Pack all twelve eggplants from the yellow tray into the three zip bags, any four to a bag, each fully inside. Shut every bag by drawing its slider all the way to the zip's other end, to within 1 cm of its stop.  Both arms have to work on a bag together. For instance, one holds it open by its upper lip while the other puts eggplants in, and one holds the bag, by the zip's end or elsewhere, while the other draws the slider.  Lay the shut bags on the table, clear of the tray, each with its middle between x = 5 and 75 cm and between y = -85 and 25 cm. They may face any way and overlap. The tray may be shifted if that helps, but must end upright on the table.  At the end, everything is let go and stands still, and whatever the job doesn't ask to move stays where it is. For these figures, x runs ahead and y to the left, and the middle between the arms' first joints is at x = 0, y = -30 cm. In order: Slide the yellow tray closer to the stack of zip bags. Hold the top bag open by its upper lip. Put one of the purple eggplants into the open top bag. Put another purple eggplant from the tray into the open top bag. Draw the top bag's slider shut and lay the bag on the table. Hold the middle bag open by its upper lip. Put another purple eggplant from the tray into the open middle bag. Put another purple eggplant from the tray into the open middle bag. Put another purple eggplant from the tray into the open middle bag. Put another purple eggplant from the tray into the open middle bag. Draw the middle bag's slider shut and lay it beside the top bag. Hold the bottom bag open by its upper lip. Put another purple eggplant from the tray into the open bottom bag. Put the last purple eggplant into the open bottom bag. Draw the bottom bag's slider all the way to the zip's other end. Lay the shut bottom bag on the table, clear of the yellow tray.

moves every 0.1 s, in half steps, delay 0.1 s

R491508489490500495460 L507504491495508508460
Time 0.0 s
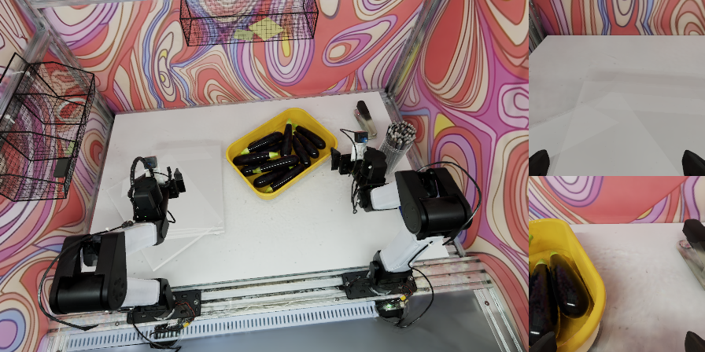C560 R562697390482530594598504518091 L412693367481536591598504518090

R484516479481498492460 L514510481491518513460
R475518470473498488460 L519512470486526519460
R469510467471496485479 L519510466486530523474
R462490471477496484489 L517508461486532525483
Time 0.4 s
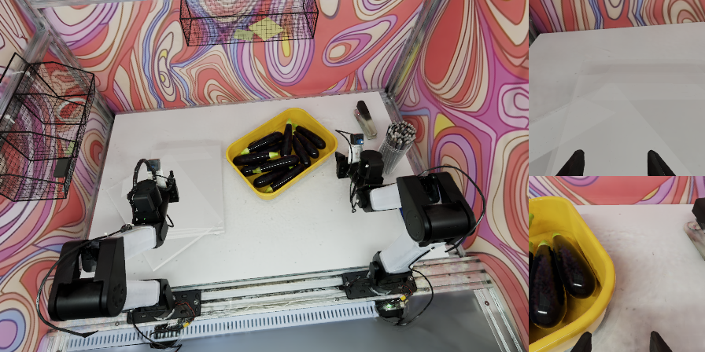C560 R559701386481541589598504519037 L413694364486539591599510511035

R460478476481494484500 L520512458484534525500
R448466475481492484500 L521514448481538528500
R438460471479492482500 L523514442479542530500
R456466478485494487500 L520516456482532523500
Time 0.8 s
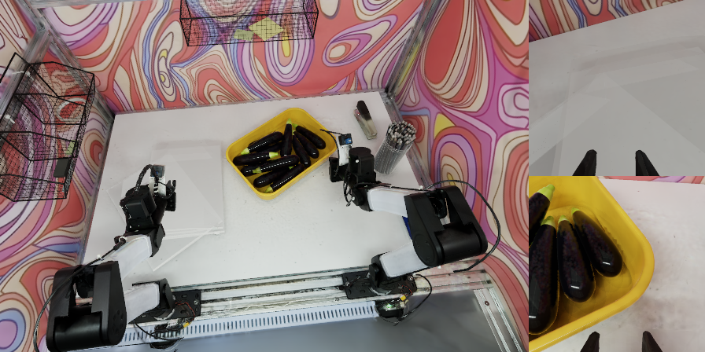C560 R551699381480553582597499524031 L415694357494543590597523496025

R456466476485494487500 L524518454482534523500
R454470472481496484500 L525524446480538524500
R458468480487496489500 L518518453484530521500
R445458481489494491500 L520514452484532523500
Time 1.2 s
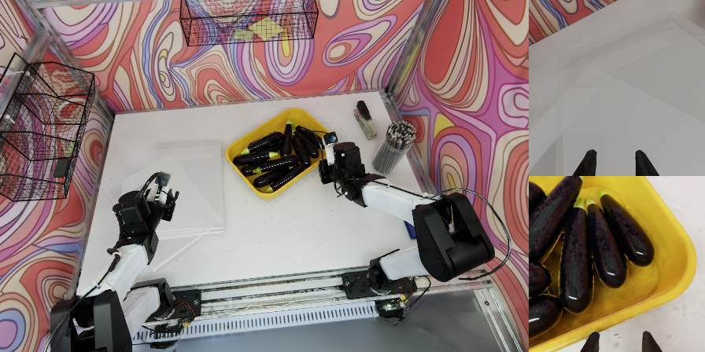C560 R542697376480564575595494530031 L417694351502548588592533480025

R446460477487496491500 L525518446482536525500
R451464482491496493500 L518516453484530519500
R443466481487496493500 L520510452484534521500
R444480477481496490500 L523510448482538523500
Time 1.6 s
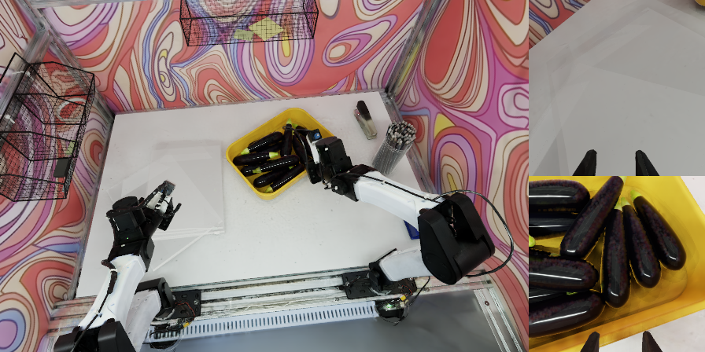C560 R533692372480570569593491536031 L419695344508553584584542466025

R451484484485496491500 L520504460486532519500
R443486481485494491500 L520490460490534521500
R442490477481496488500 L520490454490538525500
R449488484487498493500 L515488463492530519500
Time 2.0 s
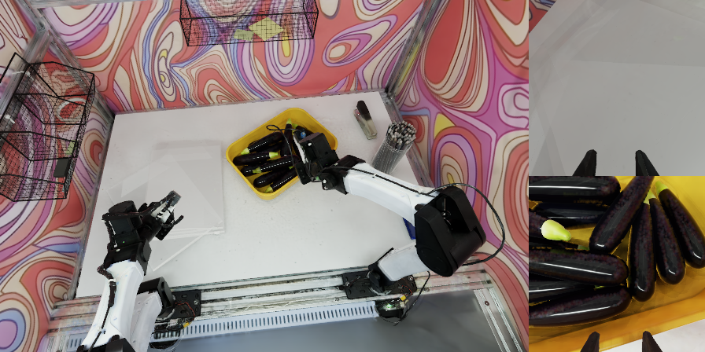C560 R525690369481577561590490542031 L421696338513560579573547451025

R443486483485496493500 L518486459492532521500
R444490479483496490500 L520488454488536523500
R424490479479492488500 L521486446488540527500
R414494474477490488500 L521484442487542529500
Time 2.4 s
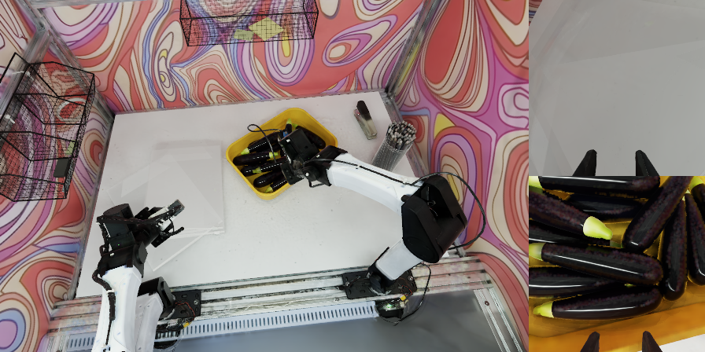C560 R514690366482583552587489547031 L422695332516565574559553440025

R418500471473490486500 L524486438487544529500
R421506467471490483500 L524490436485544529500
R425508467473490486500 L524494438484540527500
R433508466475490488500 L523492444486536525500
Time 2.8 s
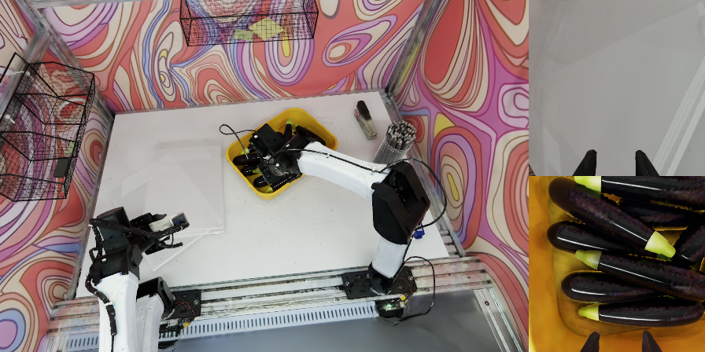C560 R500689363485590541583489555031 L423693324518571568537559428025

R446508469477492490500 L518492451488532521500
R456504476481494492500 L513492461490526517500
R464504479485496493500 L511492467491520513500
R468502481486496495500 L510492473493516511500
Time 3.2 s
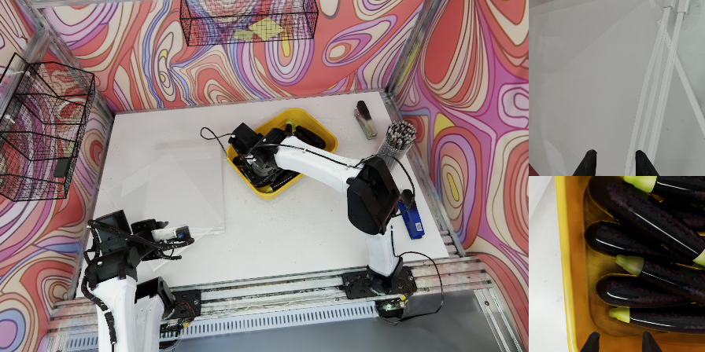C560 R491691361489594531579490560031 L425692318519577561521558421025

R472502481490496497500 L510490477495514510500
R475502486492498497500 L508488481497512508500
R475500488492498497500 L506488482497510506500
R473500490492498499500 L505486484497508506500
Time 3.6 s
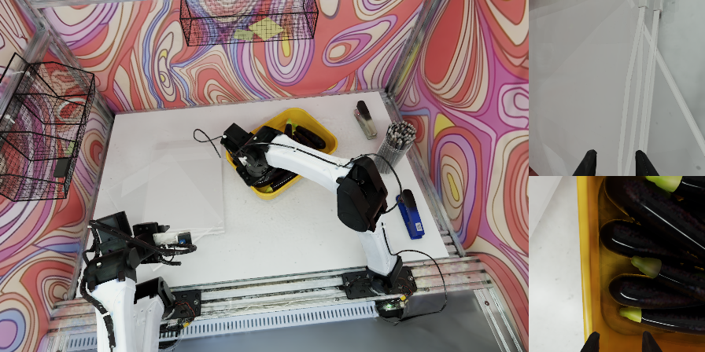C560 R487691359491596527578490562031 L426692316519579558513557419025

R473500490494498499500 L507488485497508506500
R479502488494498499500 L507486487499506506500
R483500488 L505488488
R487500491 L503488492
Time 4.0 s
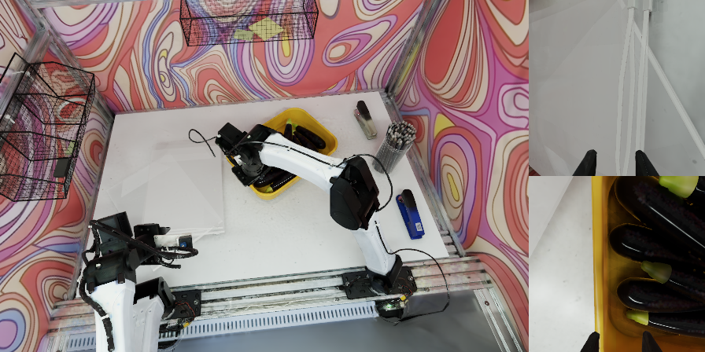C560 R485692359491596525577491563031 L426692314519580557508556418025

R489498491 L503488494
R489498493 L505488494
R486498495 L505488494
R488498495 L502490496
